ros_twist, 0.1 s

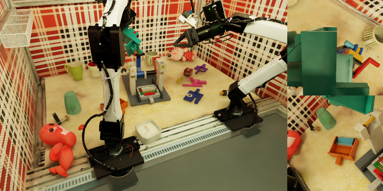R 184 -56 333, 41 81 -42, 68 -58 -45, 24. L 383 122 372, 67 -16 -72, 27 -86 44, 44. Camera -517 394 640, 75 -32 -58, -39 -92 0

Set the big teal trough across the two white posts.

right_twist: {linear: {x: 0.019, y: -0.004, z: 0.022}, angular: {x: 0.06, y: -0.02, z: -0.03}}
right_gripper: {position: 0.024}
left_twist: {linear: {x: -0.073, y: -0.064, z: 0.002}, angular: {x: -0.34, y: -0.15, z: 0.05}}
left_gripper: {position: 0.000}
